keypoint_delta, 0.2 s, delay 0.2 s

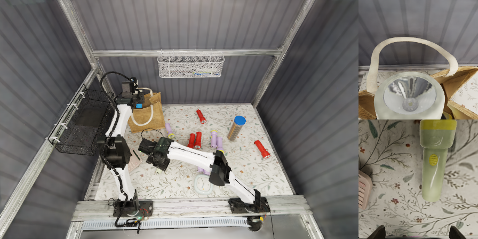R -131 787 313, -22 97 9, 90 24 -36, 62. L -265 633 700, -1 56 83, 100 -1 1, 39. Camera 903, -1 78 62, 100 1 0

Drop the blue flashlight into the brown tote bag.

R502527501516511499525499490 L500498499528497502468497499
